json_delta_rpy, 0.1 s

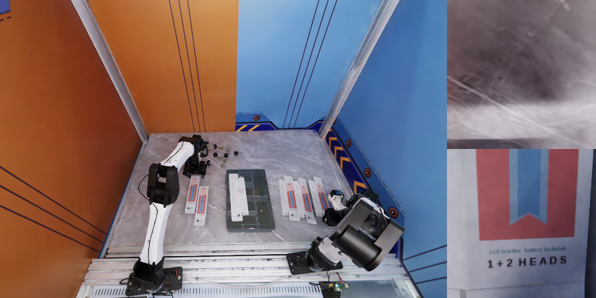R 145 -442 13, 25 5 -97, -21 -97 -10, 45. L 446 149 24, -4 0 -100, -14 -99 1, 66. Camera -123 35 847, 67 -4 -74, -10 -99 -3

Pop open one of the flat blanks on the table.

{"right": {"position": {"x": -0.1, "y": -1.2, "z": -0.2}, "grip": 0.45}, "left": {"position": {"x": 1.4, "y": -0.3, "z": -0.2}, "grip": 0.69}}
